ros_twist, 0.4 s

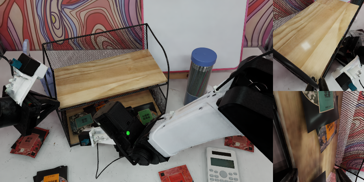R 329 47 44, 78 23 -58, 56 15 81, 51. L 276 189 188, 64 -58 -51, -66 -75 1, 4. Camera -65 -5 572, 70 1 -71, -1 -100 -2

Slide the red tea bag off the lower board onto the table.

right_twist: {linear: {x: -0.048, y: -0.016, z: 0.013}, angular: {x: -0.01, y: 0.01, z: 0.00}}
right_gripper: {position: 0.052}
left_twist: {linear: {x: 0.000, y: 0.000, z: 0.000}, angular: {x: 0.00, y: 0.00, z: 0.00}}
left_gripper: {position: 0.001}
